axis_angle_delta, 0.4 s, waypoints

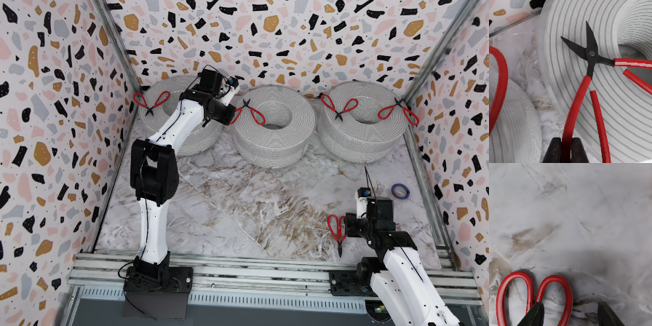R 190 -303 41, 54 0 -84, -1 -100 -1, 42. L 528 114 163, 51 -34 -79, -53 -85 2, 9. Camera -147 48 931, 52 1 -85, 2 -100 0

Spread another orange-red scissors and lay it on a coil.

right position: 0.3 0.0 0.4; rotation: 0.12 -0.95 -0.28 1.2
left position: 0.3 0.6 -0.3; rotation: -0.27 -0.12 0.95 1.0; gripper: 0.0
